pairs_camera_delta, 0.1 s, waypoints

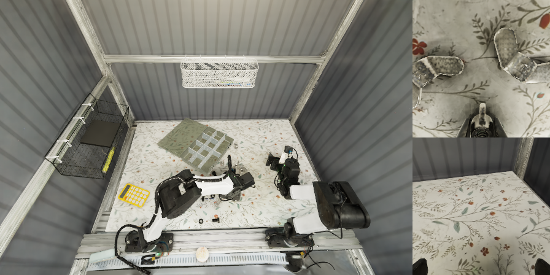R 393 99 907, 17 -54 82, 98 15 -11, 94. L 115 294 878, 3 42 91, 98 17 -11, 19. Camera 880, 0 -63 -77

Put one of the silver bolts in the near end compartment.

R: position x=+0 y=+0 z=+0 | L: position x=-2 y=-22 z=-37 rotation rx=-0.7 ry=+0.4 rz=+0.2 grip=-19
